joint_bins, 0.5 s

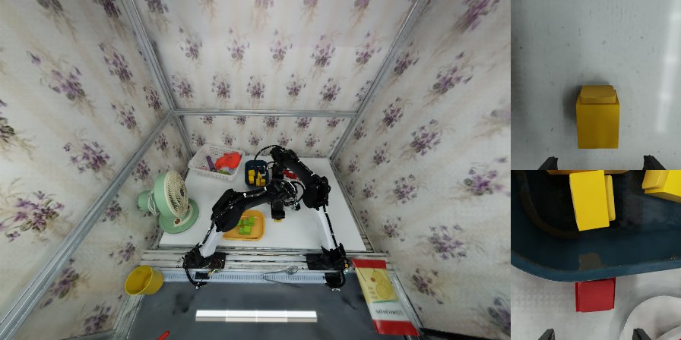R joints 25 141 135 -74 -1 -63, 460 -70 87, 17 11 -98, 99 -3 16, 43. L joints -59 121 101 -64 5 32, 218 -67 72, 0 -12 -99, -100 0 0, 49. Camera -148 66 854, 66 -1 -75, 1 -100 2

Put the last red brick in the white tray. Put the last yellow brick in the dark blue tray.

127 134 120 141 122 133 136 127 133 119 143 128 128 142
